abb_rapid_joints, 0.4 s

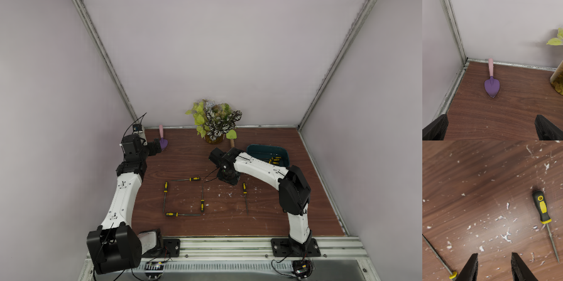R joints 47 115 96 -68 8 74, 284 -28 93, 14 -5 -99, -44 -90 -1, 38. L joints 8 71 59 -13 0 0, 400 365 275, 89 13 -44, 14 -99 1, 93. Camera -126 50 897, 65 1 -76, 0 -100 -2
T_ROB_R: MoveAbsJ [47.2,115.1,96.0,-68.0,8.3,73.9], vmax, fine, tool0;
T_ROB_R: g_MoveTo 37.6;
T_ROB_L: MoveAbsJ [8.2,70.7,58.7,-13.4,0.4,0.3], vmax, fine, tool0;
T_ROB_L: g_MoveTo 92.6;

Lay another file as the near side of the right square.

T_ROB_R: MoveAbsJ [37.5,110.4,90.8,-66.7,9.8,80.7], vmax, fine, tool0;
T_ROB_R: g_MoveTo 38.2;
